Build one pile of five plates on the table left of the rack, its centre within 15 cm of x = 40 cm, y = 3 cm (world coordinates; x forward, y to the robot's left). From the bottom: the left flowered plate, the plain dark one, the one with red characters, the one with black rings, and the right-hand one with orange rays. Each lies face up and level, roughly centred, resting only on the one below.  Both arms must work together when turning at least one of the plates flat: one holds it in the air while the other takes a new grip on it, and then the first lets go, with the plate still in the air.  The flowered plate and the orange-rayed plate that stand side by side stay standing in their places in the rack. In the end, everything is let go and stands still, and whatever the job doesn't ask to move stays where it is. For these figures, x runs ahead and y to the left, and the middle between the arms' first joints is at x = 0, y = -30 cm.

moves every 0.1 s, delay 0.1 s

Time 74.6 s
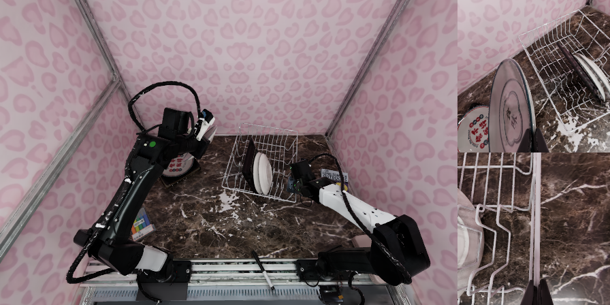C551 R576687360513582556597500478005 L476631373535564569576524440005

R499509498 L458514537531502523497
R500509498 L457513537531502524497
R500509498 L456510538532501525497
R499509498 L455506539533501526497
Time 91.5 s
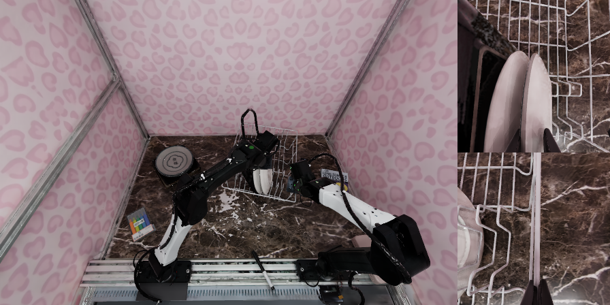C551 R576687360513581557598500478005 L539671378527584547596481479020

R500509496 L519495500503502498500
R500509496 L531489503505503493500
R500509496 L531484502505504488500
R500509496 L531479501505504484500
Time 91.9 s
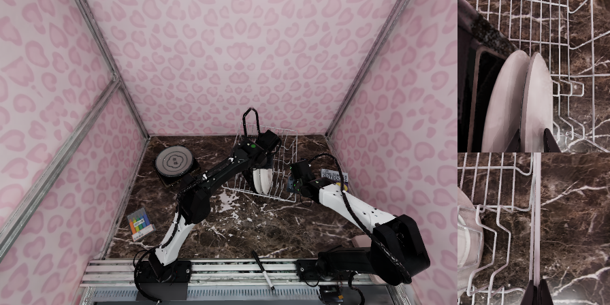C551 R576687360513581557598500478005 L539671379525585546596483479021

R500509496 L531475500504505479500
R500509496 L533469497504506476500
R500509496497501500497 L531466496504507475500
R500509496497501500497 L530463497505506474500
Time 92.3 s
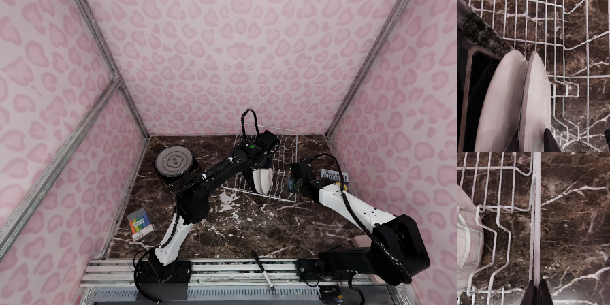C551 R576687360513581557598500478005 L540672379532584544595475479021

R500509496497501500497 L528460499506506474500
R500509496497501500497 L527457500506505473500
R500509496497501500497 L525454503507505473500
R500509496497501500497 L524452504508504473500
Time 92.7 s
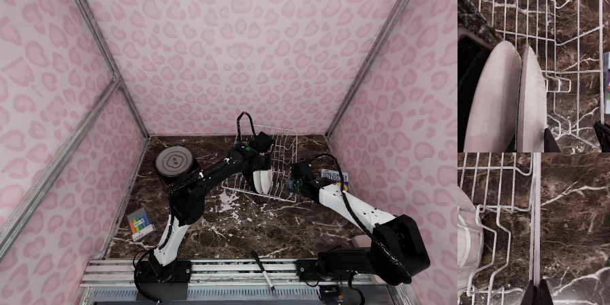C551 R576687360513581557598500478005 L541673377542582539591463480021

R500509496497501500497 L525454503509504474500
R500509496497501500497 L524458503509504476500
R500509496497501500497 L520468501507504479496
R500509496497501501497 L515476499505503483500
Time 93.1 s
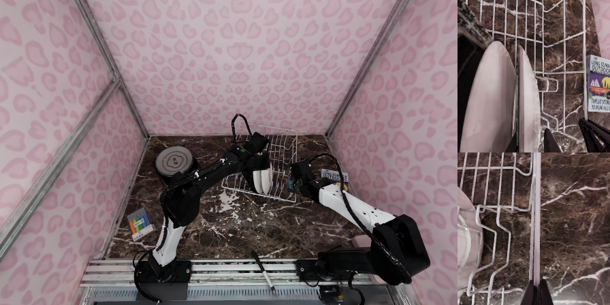C551 R576687360513581557598500478005 L542672377552576539586452480021

R500509496497501501497 L514477500505503486500
R500509495497501501497 L513478501505503489500
R500509495497501501497 L512485502504502491500
R500509495497501501497 L512492502504502492500
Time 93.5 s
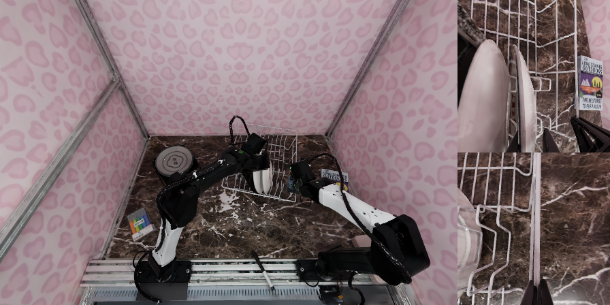C551 R576687360513581557598500478005 L543671376555574538583448480019

R500509495497501501497 L512492503504502493500
R500509495497501501497 L511491503504502493500
R500509495497501501497 L510491503504502494500
R500509495497501501497 L510491503504502494500
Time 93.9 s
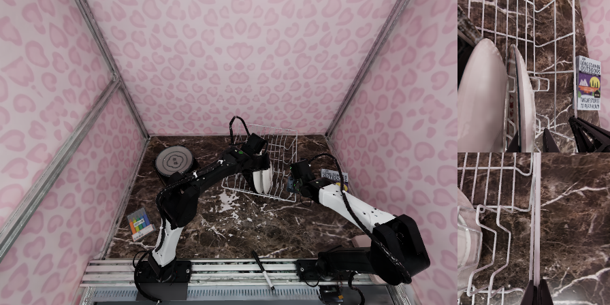C551 R576687360513581557598500478005 L544671376556573538582447480019

R500509495497501501497 L510491503504502494500
R500509495497501501497 L510491503504502494500
R500509495497501501497 L510491503504502495500
R500509495497501501497 L508490503504501495500
R500509495497501501497 L508490503504501496500
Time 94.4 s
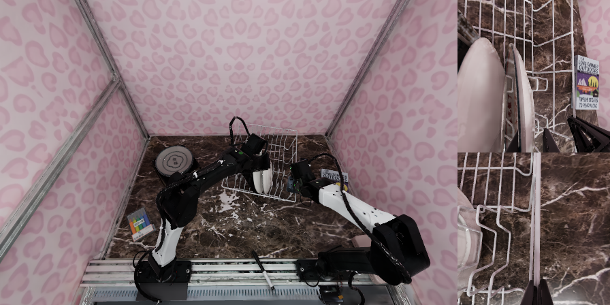C551 R576687360513581557598500478005 L544671376558573537581446480019

R500509495497501501497 L507490503504501496500
R500509495497501501497 L506490503504501497500
R500509495497501501497 L506490503504501497500
R500509495497501500497 L505490503504501497500
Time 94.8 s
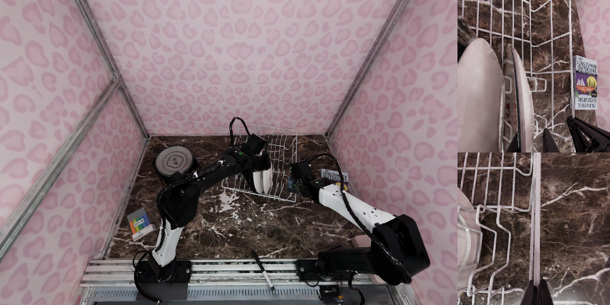C551 R576687360513581557598500478005 L545672376559572537581445479019

R500509495497501501497 L505490502504501497500
R500509495497501501497 L505490502503501498500
R500509495497501501497 L504491502503501498500
R500509495497501501497 L504491501503501498500
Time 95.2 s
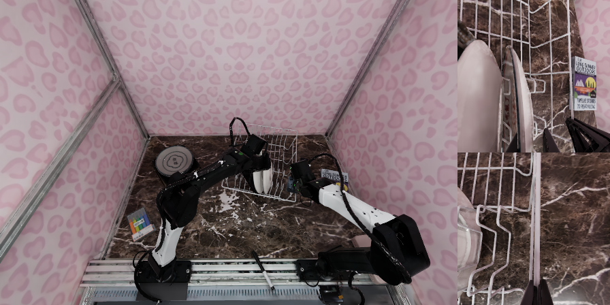C551 R576687360513581557598500478005 L545672377559571538580444479019

R500509495497501501497 L503491501502501498500
R500509495497501500497 L503492501
R500509495496501500497 L503492500
R500509495496501500497 L503492501
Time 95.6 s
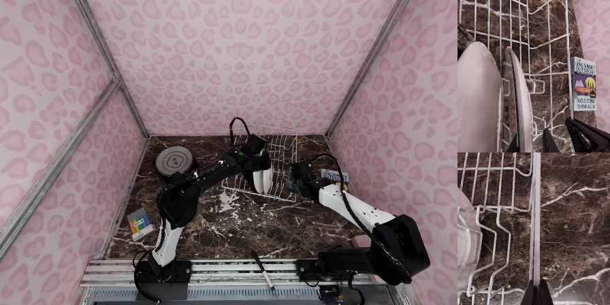C551 R576687360513581557598500478005 L545671377560571538580445478019

R500509495496501501497 L503492501
R500509495497501501497 L503492501
R500509495497501500497 L502493500
R500509495496501500497 L502494500
R500509495496501500497 L501497499
R500508495497501501497 L501497500
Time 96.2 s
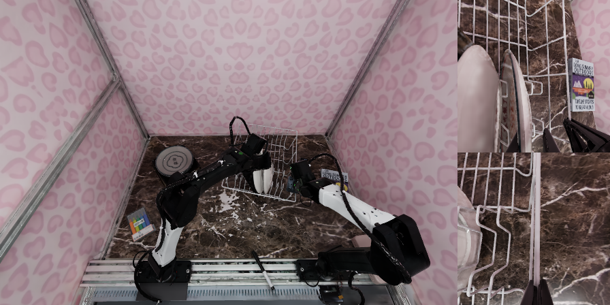C551 R576687360513581557598500478005 L546670377560570539580444477019

R500509495497501501497 L501498500
R500509495497501500497 L500498500
R500509495496501500497
R500509495496501501497
R500509495497501501497 L501502502501499500500
R500509495497501500497 L503505504
R500509495496501500497 L505508507
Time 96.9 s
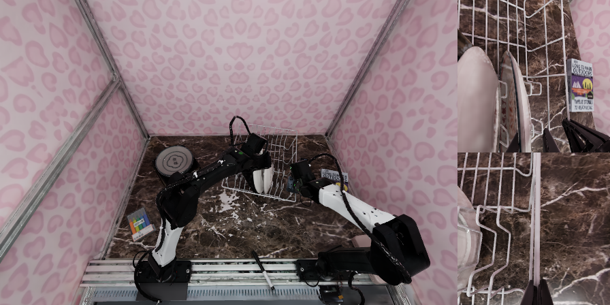C551 R576687360513581557598500478005 L546669378561569539579444477019

R500509495496501501497 L506511509
R500509495497501501497 L505512508
R500509495497501500497 L504514505
R500509495496501501497 L502515503499499501482
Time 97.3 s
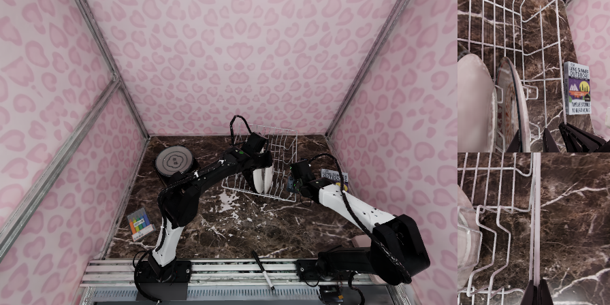C551 R576687361513581557598500478005 L547669379561568541579443476013

R500509495496501501497 L501515502499499502482
R500509495496501500497 L503512502499500500494
R500509494496501500497 L502512502
R500509494496501500497 L502512502
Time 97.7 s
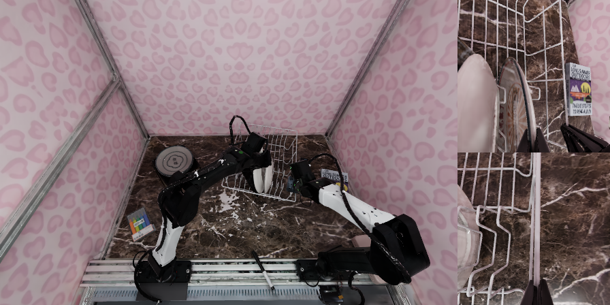C551 R576687361513581557597500478005 L547669380561568540579442478006

R500509494496501500497 L502512502
R500508494496501500497 L501511502
R499509494496501501497 L500510502
R500508493496501501497 L498508501500500501496
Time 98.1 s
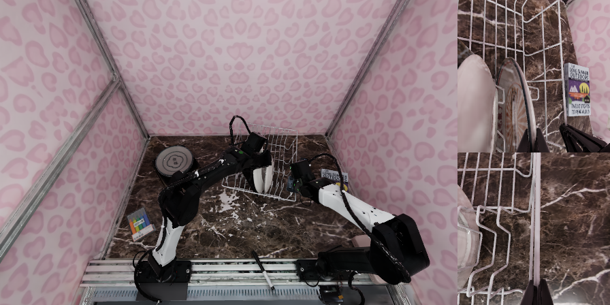C551 R577687361513581558597500477005 L547669380562567540578442477005

R500508493496501501497 L497507501499499500496
R499508493496500501497 L495505501499499499496
R499508493496500501497 L494503501499499498496
R499508492496500500497 L492501501498499498496
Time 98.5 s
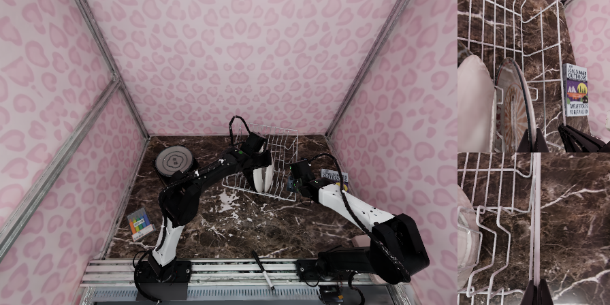C551 R577687361514580558597500477005 L547669380564566540576440477005

R499508492495500500497 L490498501498499498497
R500508492495500500497 L489495500498499497497
R500508492495500500497 L489493499498499496497
R500508492495500500497 L487489500497499495497
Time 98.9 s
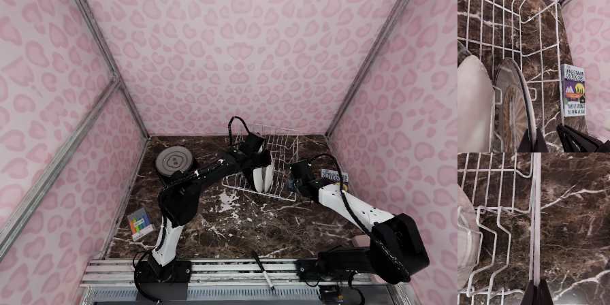C551 R577687361514580558597500476005 L547669380565564540575438477005

R500508492495500501497 L486485501497499495497
R500508492495500501497 L485479501497499494497
R500508492495500501497 L484473502497499493497
R499508492495500501497 L484463500497499493497
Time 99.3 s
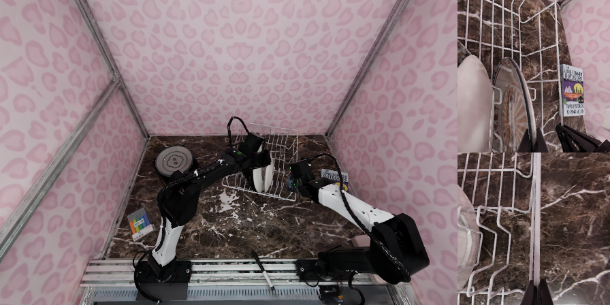C551 R577687361514580558597500476005 L547669381566564539574437477005

R499508492495500501497 L485452499497499493497
R500508492495500500497 L481445490497499500497
R500508492495500500497 L475438482496498505497
R500508491495500500497 L473420481503498505497
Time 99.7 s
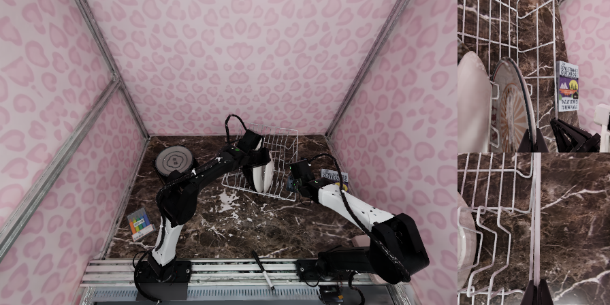C551 R576687362514580558597500476005 L546663379568565534573435480004

R501508491495500500497 L471410480509499504497
R501508491495500500497 L463399478515499503497
R501508491495500500497 L455389478520499502497
R501508491495500500497 L444382477525498502497
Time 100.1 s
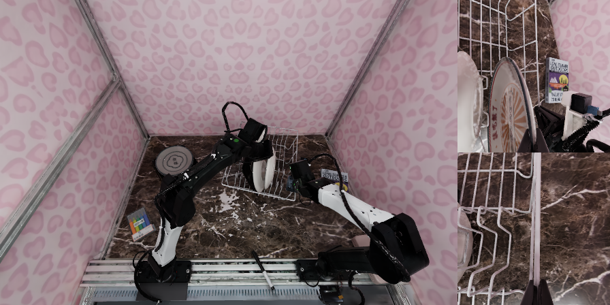C551 R576687362513580558597501476005 L545646374567566535574438474004

R501508491495500499497 L437380478528498502497
R501508491495500499497 L437386473528500501497
R502508491495500499497 L435394471527501502497
R503507492495500499497 L432406470528502504497
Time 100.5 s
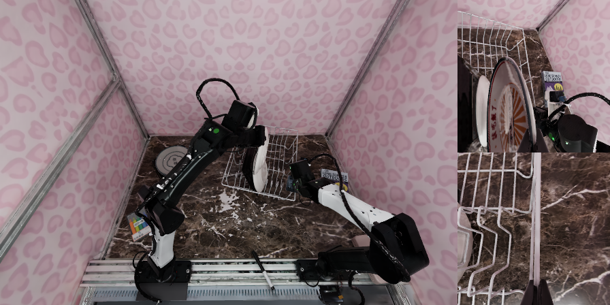C551 R576687362513580558597501476005 L530617371565557551576450459004

R502507492496500500497 L429412470530503505497
R501507493496500500497 L423421474533502509497
R501507492496500500497 L420425478536502511497
R501507492495500499497 L419442488537501516497
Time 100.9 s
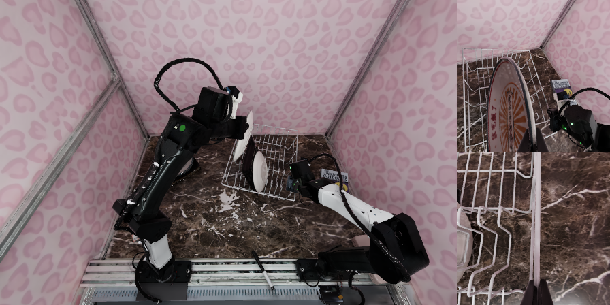C551 R576687362513580558597501476005 L511600367561549562579469447004

R501507492495500499497 L420459497536500520497
R502507492496500499497 L428488508531500525497
R502507493496500500497 L437503519529500527497
R502507493496500500497 L446516525528501527497
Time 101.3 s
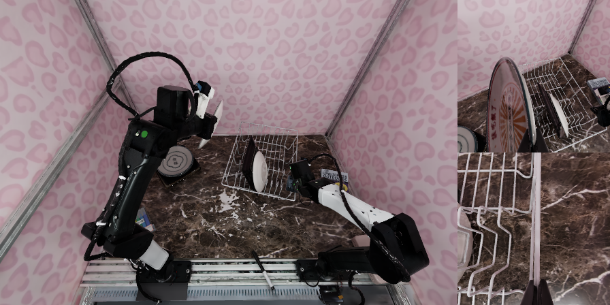C551 R576687362513580558597501476005 L485602372546548575585502447004

R502507492495500499497 L451518527528501527497
R501507492495500499497 L456514527529502526497
R501507492495500499497 L459507528531502526497
R502507493496500500497 L460505528533502526497
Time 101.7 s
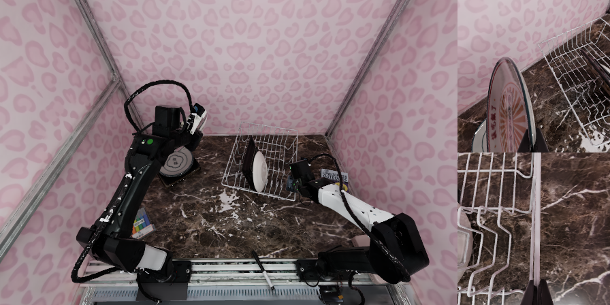C551 R576687362513580558597501476005 L469629383530555578577533446004

R502507493496500500497 L459507529533501527497
R501507493496500500497 L458508529532500527497
R501507492495500499497 L458508530532499528497
R501508492495500499497 L459506528532499529497
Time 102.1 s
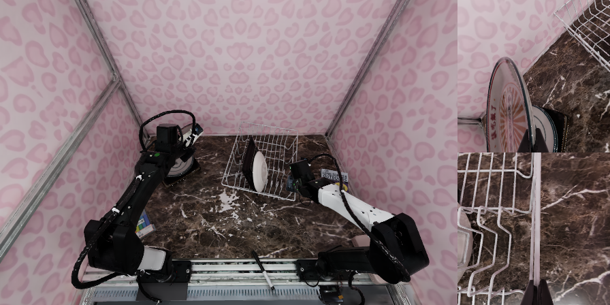C551 R576687362513580558597501476005 L457649388519554582565556449004

R501507492495500499497 L459507529532499529497
R502507493496500500497 L461517525527499529497
R502507493496500500497 L462526521522498528497
R502507493496500499497 L468529512515499524497
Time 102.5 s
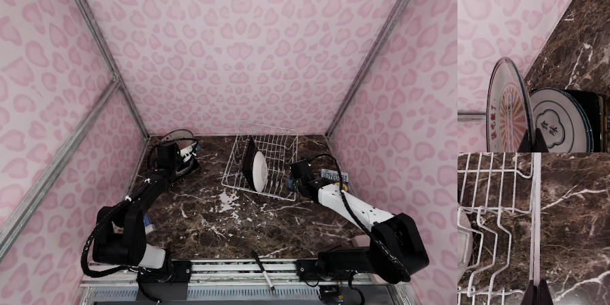C551 R576687362513580558597501476005 L446672392506550587546576454004

R501507492495500499497 L474527507511499520497
R501507492495500499497 L481506507511500514497
R502507492495500499497 L487490508512500510497
R502507493496500500497 L491472512515499506497
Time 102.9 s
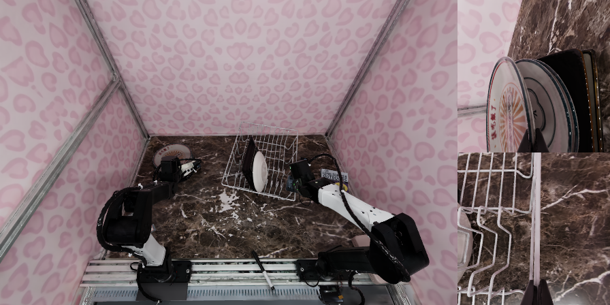C551 R576687362513580558597501476005 L440691390499555584531579448004

R502507493496500500497 L493465513515499503497
R501507493496500500497 L494466512514498502497
R501507492495500499497 L494470510512498501497
R501507492495500499497 L494471509511498500497
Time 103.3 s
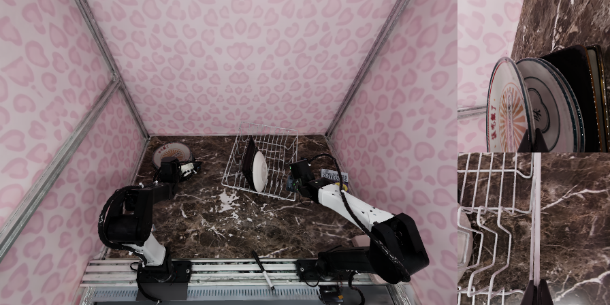C551 R576687362513580558597501476005 L440689391498552585530582451004

R501507492495500499497 L495472508511498500497
R502507493496500500497 L495474507510499500497
R502507493496500500497 L497477506508499500497
R502507493496500500497 L498481504506499500497
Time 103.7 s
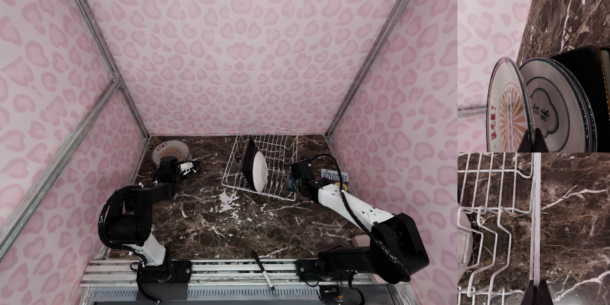C551 R576687362513580558597501476005 L439685393497547588530585456004

R501507492495500499497 L500485502504500500497
R501507492495500499497 L501491501
R501507492495500499497 L501496501
R502507493496500500497
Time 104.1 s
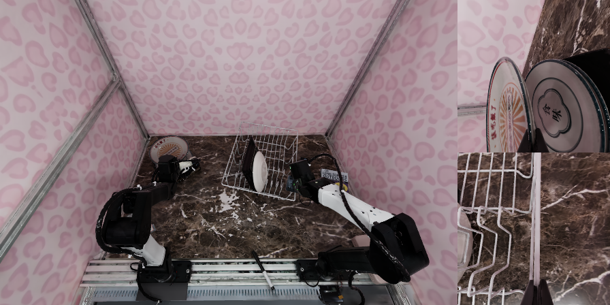C551 R576687362513580558597501476005 L439682393496544590530586459004

R502507493496500500497
R502507493496500499497
R501502492495500499497 L501505500499500499497
R501497492495499499497 L502509499498500498497
R502497493496500500497 L504519498496501496497
R502497493496500500497 L505529497494501494497
R501497493496500499497 L507538496492501493497
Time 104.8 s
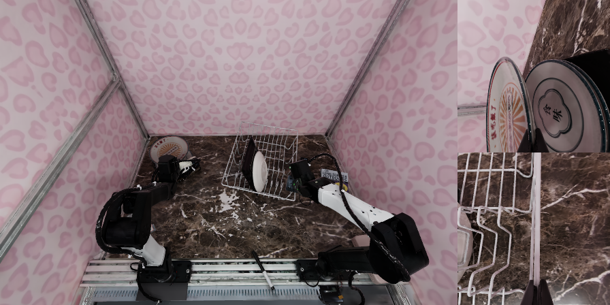C551 R576687362513580558597501476005 L439683393497544590531586459004

R501497493496499499497 L507546494490501492497
R501497493496500499497 L506545493491501493497
R502497493497500499497 L505540493493501494497
R502497494497499499497 L504531495495500495497
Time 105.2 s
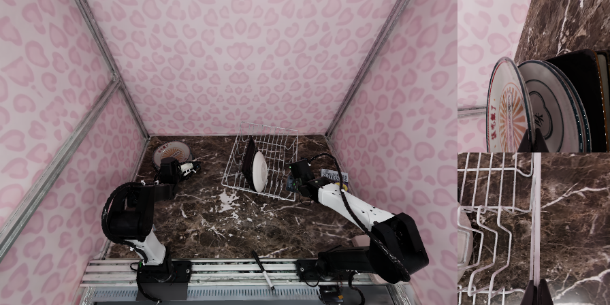C551 R576687361513581557597501476005 L440692392500550587534581453004

R503498495 L503523496497500496497
R503498497 L502518497498500497497
R502498498 L502516496498500497497
R501498499500499498533 L502517495497500497514
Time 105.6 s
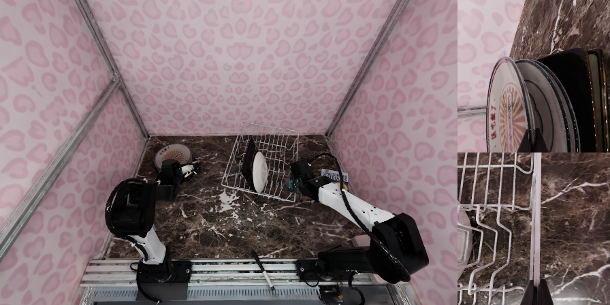C551 R576687360513583555597501476005 L440694393500549587535582454004

R501498499500499498533 L502518494496500497514
R500495505503499499521 L502520493495500497511
R498490515508500501500 L502525491492500498500
R496488517510500502500 L501527490491500498500
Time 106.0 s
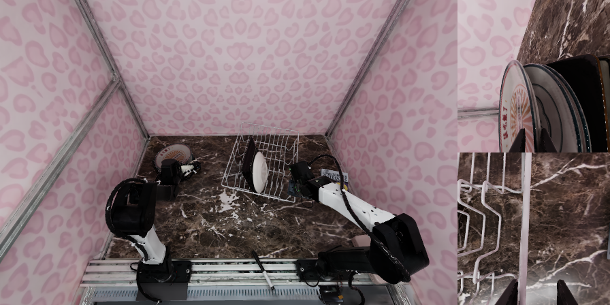C551 R577690355515587547597496477037 L441692394501546589535583457015

R496488517510501502500 L501523491492500498500
R496485516509501502500 L502516491492500496500
R497483514508501502500 L502509493492500495500
R498475511507501502500 L504505492489500491500
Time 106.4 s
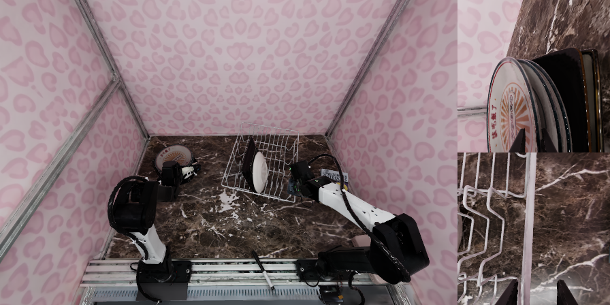C551 R577689356514586550597497478037 L441698392502552585538579451015

R498466511507501502500 L506500492487500488500
R497456507506501501500 L508496493485500485500
R497452501504501501500 L509497492483501484500
R498451493 L508497492482501483500
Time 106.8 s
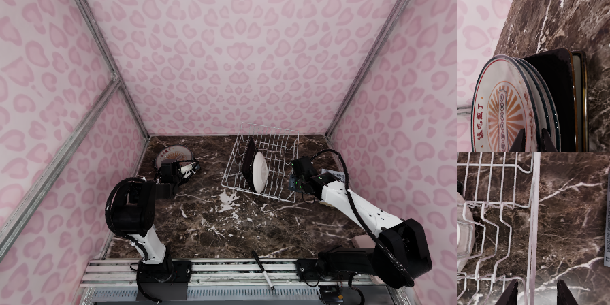C551 R576679358512584553597500478037 L441698391507560580547569445015

R497452487 L508498491482502483500
R498462486 L508498490483502483500
R500472488 L508499490484502484500
R502485493500503499500 L510497489485502486500
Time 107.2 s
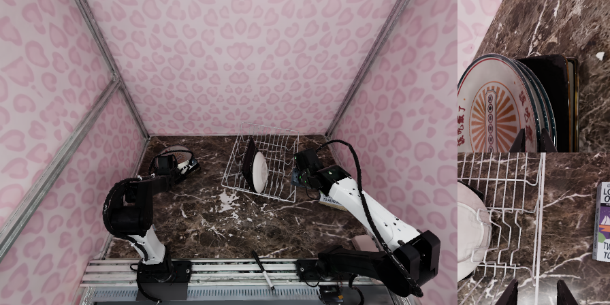C551 R575666355512583554598500479037 L442697391516568571556553436015

R502492497501503499500 L511495488487502488500
R501493501502503500500 L514487484490501491500
R500492504503503501500 L515479481492501494500
R499491505504502501500 L512464478494501496509
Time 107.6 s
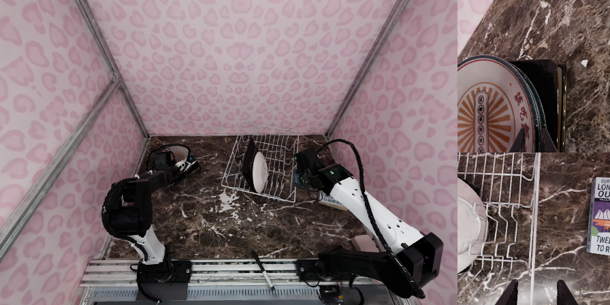C551 R575666353513585552598498478037 L444696388522572566561543433015

R499491505504502501500 L510453476495502497509
R498491505504502501500 L506449474495502498513
R498493504503501501500 L503452471494503498510
R499496503 L502466471492503498509
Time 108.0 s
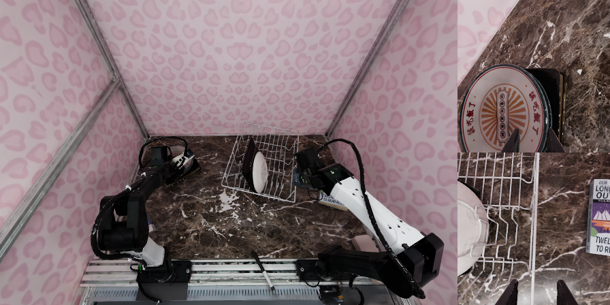C551 R575664354514583554597499477037 L445678385523569569562545435030

R500498502 L503479473491503499505
R500499502 L503493477490503499500
R500499502 L503500481491503499500
R500499502 L503500485493503500500
